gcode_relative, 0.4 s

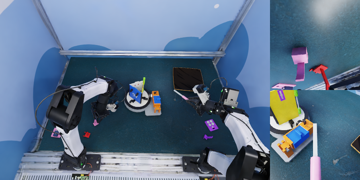R 286 -246 166, 58 65 -49, 74 -68 -3, 11. L 212 245 71, -34 32 -88, -79 -60 9, 25. Camera -123 27 847, 57 2 -82, 2 -100 0

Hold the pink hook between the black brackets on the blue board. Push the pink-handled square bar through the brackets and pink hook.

T1 G91 G1 X0.0 Y0.0 Z0.0 A0.0 B0.0 C0.0 S0.0
T2 G91 G1 X0.0 Y-0.1 Z-0.1 A0.0 B0.0 C0.0 S26.1
